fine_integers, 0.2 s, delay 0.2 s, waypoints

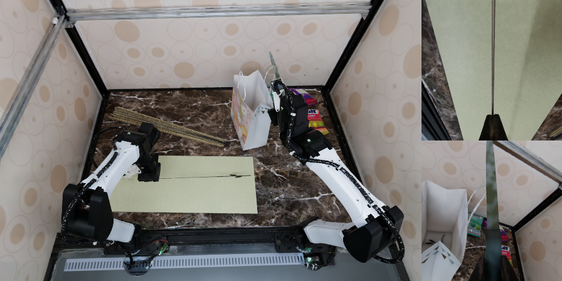R 383 -220 354, 95 -14 -29, 0 -89 46, 17. L 217 227 115, -3 -13 -99, 100 2 -4, 0. Camera -172 27 985, 53 -1 -85, -1 -100 0
38277,-21951,35428,22223,3898,15896,1721,21725,22735,11460,21440,21948,-1817,50

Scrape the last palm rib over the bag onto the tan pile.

38298,-21954,35423,22132,3895,15912,0,21836,22821,11707,21398,21982,-1822,0
